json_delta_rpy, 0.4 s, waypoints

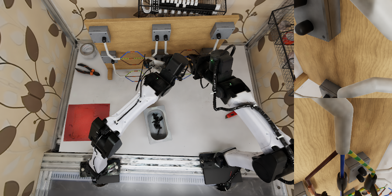R 443 -162 267, 81 30 -50, -53 2 -85, 27. L 457 -82 259, 82 -27 -51, 52 -3 85, 10. Camera 66 55 886, 32 -1 -95, -6 -100 -1

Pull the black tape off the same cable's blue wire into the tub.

{"right": {"position": {"x": 2.1, "y": 0.6, "z": -0.8}, "rotation": {"roll": 0.1, "pitch": 0.0, "yaw": 0.7}, "grip": 0.00}, "left": {"position": {"x": 1.9, "y": -4.5, "z": -1.0}, "rotation": {"roll": -0.9, "pitch": -0.2, "yaw": -0.9}, "grip": 0.00}}
